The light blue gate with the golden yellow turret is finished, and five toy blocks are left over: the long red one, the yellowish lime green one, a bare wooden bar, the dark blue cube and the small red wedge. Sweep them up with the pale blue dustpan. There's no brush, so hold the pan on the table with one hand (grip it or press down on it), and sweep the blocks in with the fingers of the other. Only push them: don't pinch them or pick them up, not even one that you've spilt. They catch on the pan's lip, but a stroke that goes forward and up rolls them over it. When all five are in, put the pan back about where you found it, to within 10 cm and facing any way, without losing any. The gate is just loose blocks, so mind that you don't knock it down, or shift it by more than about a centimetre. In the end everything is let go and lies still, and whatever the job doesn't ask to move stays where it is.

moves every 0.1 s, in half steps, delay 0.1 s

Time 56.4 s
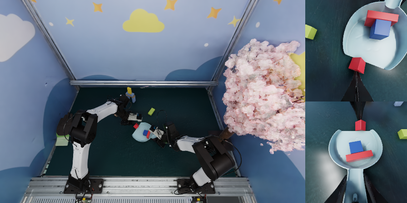C553 R505719340439571534549501587032 L470719364545589494485501401000

R496500497 L558486460495502491500
R496500497 L549474461493504492500
R496500497 L538464465492502493500
R496498497 L494464485493496495500
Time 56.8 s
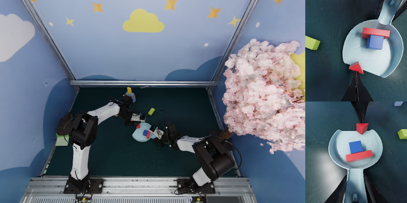C553 R505719340439571534549501587032 L478717360548588492481501402000

R499496498 L449460511494486494500
R499494498 L419456527499480494500
R499494498 L430456523502484495500
R510476510506498510490 L449458528504484491500
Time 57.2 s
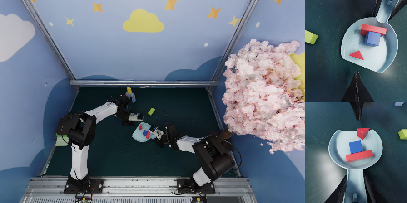C553 R504719340439571534549501587032 L468715363549587493491497400000

R521458520510496522490 L463460537506484490500
R532452532520496535490 L485466538505482488500
R533446543526498547490 L500466546506482490500
R532440560535496558490 L524468555506482490500
